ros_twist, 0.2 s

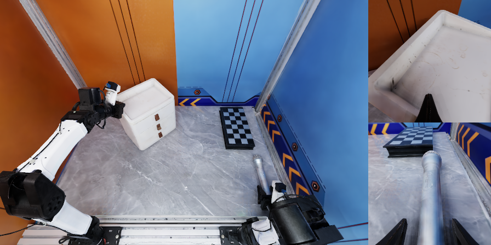R 184 -445 23, 93 0 -37, 0 -100 -2, 60. L 491 232 280, 82 -28 -50, -33 -94 -1, 0. Camera -58 -63 795, 65 0 -76, 0 -100 -1

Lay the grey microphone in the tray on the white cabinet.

right_twist: {linear: {x: -0.001, y: -0.001, z: 0.002}, angular: {x: 0.00, y: 0.00, z: 0.00}}
right_gripper: {position: 0.060}
left_twist: {linear: {x: 0.000, y: 0.000, z: 0.000}, angular: {x: 0.00, y: 0.00, z: 0.00}}
left_gripper: {position: 0.000}
